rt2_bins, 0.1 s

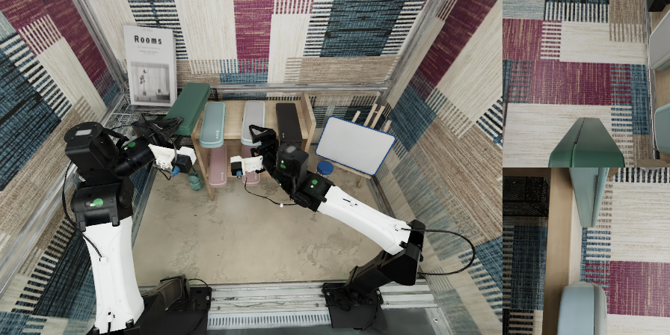R 367 42 438, 87 48 -5, 3 5 100, 92. L 290 221 568, 76 -65 -1, -2 0 -100, 26. Camera -106 58 904, 62 -1 -79, -3 -100 -1

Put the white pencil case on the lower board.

0 129 128 128 128 128 128 11 128 128 128 128 128 128 255
